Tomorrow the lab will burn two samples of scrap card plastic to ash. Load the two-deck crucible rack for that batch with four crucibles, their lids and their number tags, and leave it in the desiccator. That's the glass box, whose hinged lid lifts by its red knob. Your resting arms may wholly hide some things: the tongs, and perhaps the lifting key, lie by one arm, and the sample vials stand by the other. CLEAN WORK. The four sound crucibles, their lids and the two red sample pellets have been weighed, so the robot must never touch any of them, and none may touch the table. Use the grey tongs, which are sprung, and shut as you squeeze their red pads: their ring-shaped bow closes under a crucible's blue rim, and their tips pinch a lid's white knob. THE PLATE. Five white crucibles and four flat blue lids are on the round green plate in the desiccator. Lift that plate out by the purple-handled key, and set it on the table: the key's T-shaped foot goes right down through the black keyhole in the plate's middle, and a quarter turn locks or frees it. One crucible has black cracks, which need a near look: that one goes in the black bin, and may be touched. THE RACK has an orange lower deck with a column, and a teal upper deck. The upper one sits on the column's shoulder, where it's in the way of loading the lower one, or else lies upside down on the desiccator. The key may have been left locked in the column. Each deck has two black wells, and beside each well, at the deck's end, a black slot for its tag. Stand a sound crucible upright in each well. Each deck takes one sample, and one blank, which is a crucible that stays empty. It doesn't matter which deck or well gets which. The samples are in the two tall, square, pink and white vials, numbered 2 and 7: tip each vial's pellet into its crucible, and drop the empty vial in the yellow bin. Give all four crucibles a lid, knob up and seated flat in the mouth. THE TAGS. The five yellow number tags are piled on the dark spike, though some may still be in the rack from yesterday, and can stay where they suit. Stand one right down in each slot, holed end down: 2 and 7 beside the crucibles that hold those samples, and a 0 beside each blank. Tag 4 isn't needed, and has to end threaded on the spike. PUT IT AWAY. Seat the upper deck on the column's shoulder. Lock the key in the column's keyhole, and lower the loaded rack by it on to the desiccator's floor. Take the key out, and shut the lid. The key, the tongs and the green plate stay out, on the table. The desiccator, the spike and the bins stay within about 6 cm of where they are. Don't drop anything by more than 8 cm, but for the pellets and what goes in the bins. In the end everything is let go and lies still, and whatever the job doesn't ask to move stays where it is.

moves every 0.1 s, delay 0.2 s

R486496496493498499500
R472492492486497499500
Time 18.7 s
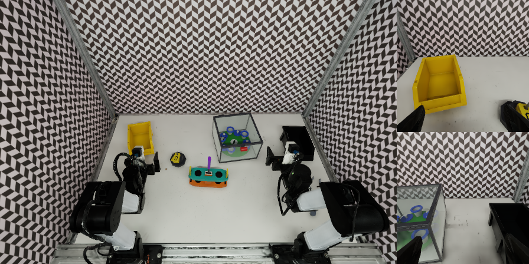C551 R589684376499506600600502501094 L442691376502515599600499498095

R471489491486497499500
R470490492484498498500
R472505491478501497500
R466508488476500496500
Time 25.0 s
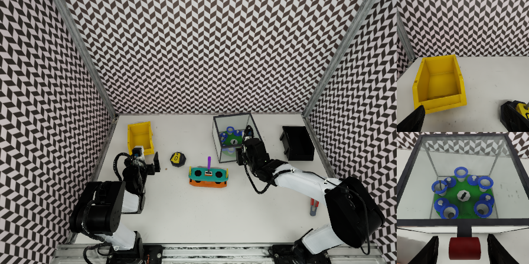C551 R550691379490559580599499513055 L442691376502515599600499498095

R500501499500500500469
R500500499500500500469
R501501499500500500484
R499501499499499501494
R499501499499499501494
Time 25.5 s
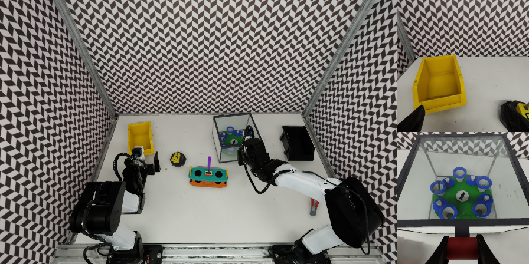C551 R551691379491559581599499512030 L442691376502515599600499498095

R499501499499499501494
R498488499502499501504
R497474500504499501500
R497454504507499502500
R496434508511499502500
R496416518515499503500
R496427517515499503500
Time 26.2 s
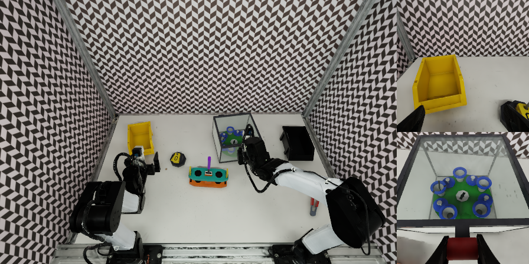C551 R551689379491559580599499512030 L442691376502515599600499498095

R494423524517499503500
R493422533519499503500
R493433529517499503500
R492434535518499503500
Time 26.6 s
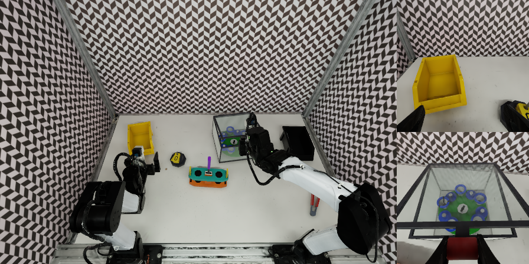C551 R550673382491554584599499512030 L442691376502515599600499498095

R491445539515499503500
R490440549516499503500
R489445557516498503500
R488454559515498502500
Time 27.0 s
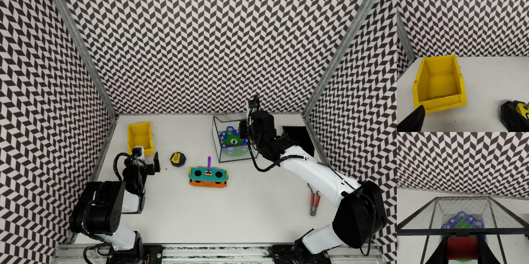C551 R549654394490540591599500512030 L442691376502515599600499498095

R488466554512498502500
R489475548510498502500
R490482542509498501500
R492489528506498501500
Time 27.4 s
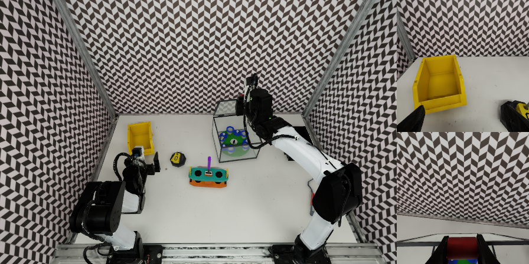C551 R546640413489526596599500511030 L442691376502515599600499498095

R493492526505499501500
R493494524504499501500
R492494526505499501500
R493496519504498501500
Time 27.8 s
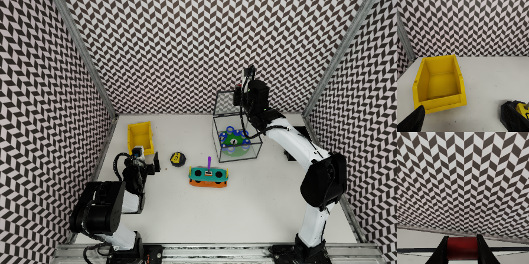C551 R545637423489519597599500511030 L442691376502515599600499498095

R494497515503498501500
R494498513502499501500
R494498514502499501500
R494499512502499500500
